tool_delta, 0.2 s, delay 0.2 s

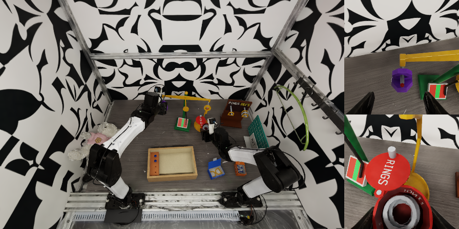R 223 791 511, -22 43 87, 97 -1 25, 66. L -72 639 588, 20 52 83, 97 -1 -23, 64. Camera 903, 0 78 62, 100 0 0

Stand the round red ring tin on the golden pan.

R504499515500500500489 L500500500500500500499
